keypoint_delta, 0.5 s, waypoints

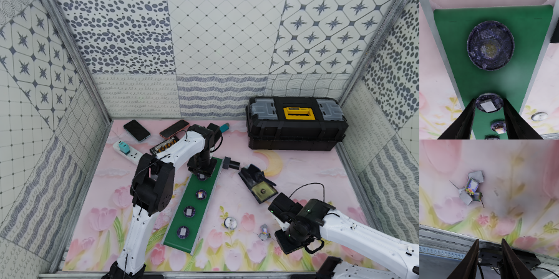R 258 820 226, 0 100 0, 94 0 34, 34. L -27 832 499, -1 100 -1, 94 1 -34, 43. Camera 887, 0 77 64, 100 0 0

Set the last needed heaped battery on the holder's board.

R500501500498499499506499502 L500497500516500495484500507
